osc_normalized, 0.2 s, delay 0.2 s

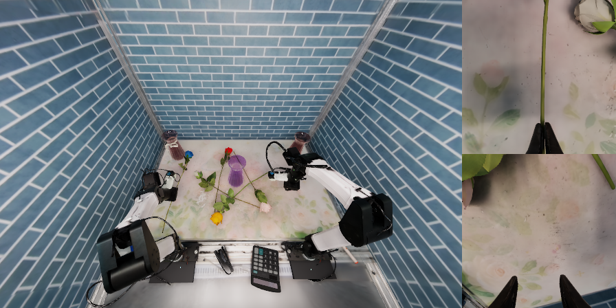R 284 -253 129, 7 -4 -100, 96 -27 8, 43. L 273 375 66, 47 -7 -88, -12 -99 1, 4. Camera -57 61 803, 64 -1 -77, -1 -100 1

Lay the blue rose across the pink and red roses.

[0.009, -0.083, 0.015, 0.010, 0.028, -0.072, 0.05, 0.000, 0.000, 0.000, 0.000, 0.000, 0.000, 0.98]
